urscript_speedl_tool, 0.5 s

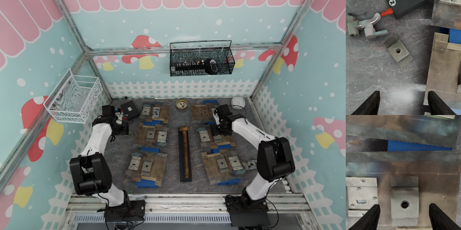R 254 811 485, -5 94 33, 99 0 14, 67. L -320 766 471, -1 91 41, 100 0 4, 67. Camera 906, -2 80 61, 100 2 0

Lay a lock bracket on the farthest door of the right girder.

speedl(in_tool([-0.072, 0.071, -0.042, -0.24, 0.02, 0.63]), a=5) # right
rq_move(74) # right
speedl(in_tool([0.000, 0.000, 0.000, 0.00, 0.00, 0.00]), a=5) # left
rq_move(74) # left
